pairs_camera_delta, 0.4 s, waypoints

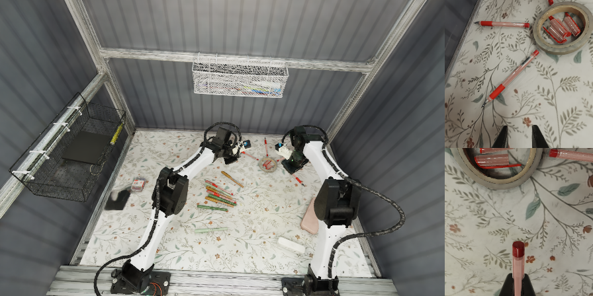R 317 104 932, 3 53 85, 85 -47 26, 8. L 78 33 996, 59 14 80, 24 91 -34, 24. Camera 871, 2 -63 -77

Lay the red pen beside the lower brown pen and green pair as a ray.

R: position x=+7 y=-3 z=+65 rotation rx=-2.6 ry=-18.9 rz=-19.2 grip=-8 | L: position x=-123 y=+86 z=-46 rotation rx=-11.0 ry=+14.9 rz=+25.8 grip=+1
